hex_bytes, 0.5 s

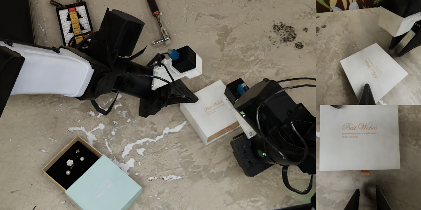R 155 702 318, -23 89 40, 87 0 50, 27. L 60 677 402, 87 48 -5, -5 0 -100, 0. Camera 725, 0 87 50, 100 0 0

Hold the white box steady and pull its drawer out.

87080C8407F980F7F8B3C801804801800800800FFF
